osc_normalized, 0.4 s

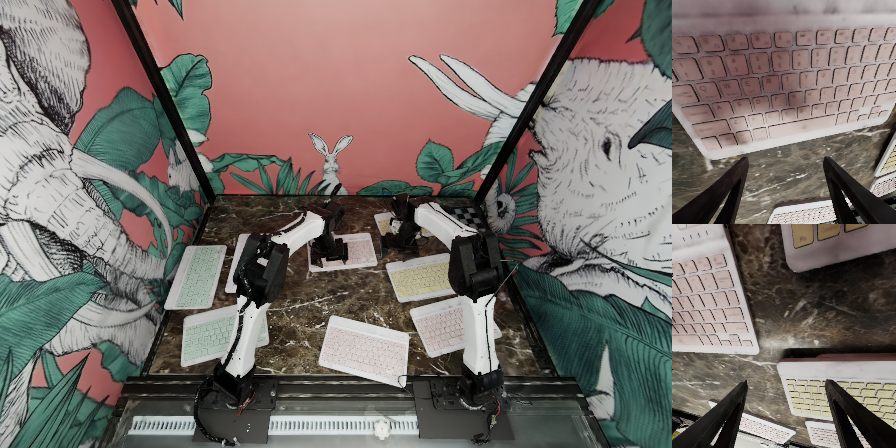R 401 -146 56, -7 19 -98, 2 -98 -19, 80. L 386 61 44, -1 -20 -98, 5 -98 20, 78. Camera -132 60 869, 64 -1 -77, 0 -100 1

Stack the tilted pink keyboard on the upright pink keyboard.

[-0.149, -0.216, 0.026, 0.011, -0.007, 0.040, -0.76, -0.189, -0.229, 0.020, 0.004, 0.010, 0.040, -0.71]
